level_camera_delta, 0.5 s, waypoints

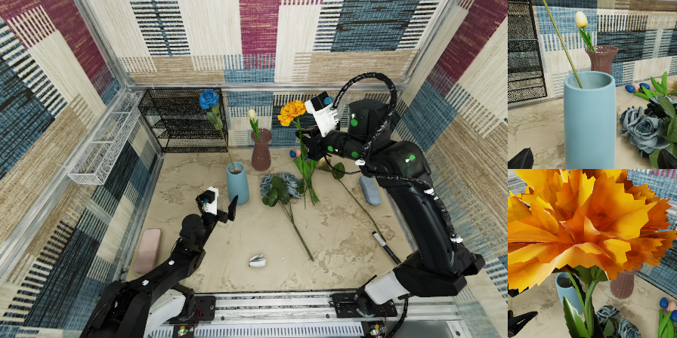R 118 398 435, -63 36 68, 74 4 67, 0. L -121 668 413, 38 1 93, 93 0 -38, 90. Camera 870, -1 78 62, 100 2 0

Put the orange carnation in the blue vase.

R398417534533516540500 L500500500500500500501
